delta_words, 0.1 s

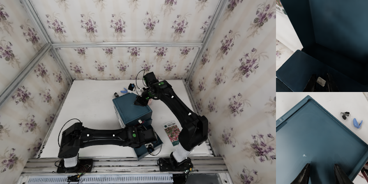R -6 633 463, -58 79 20, 32 -1 95, 40. L 26 752 315, 16 76 62, -77 49 -40, 15. Camera 866, 0 76 65, 100 0 0

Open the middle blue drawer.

R right 5 down 7 near 4 tipnear 2 cw 1 tipright 2 open 1 L right 27 down 1 near 54 tipnear 11 cw 7 tipright 5 close 4
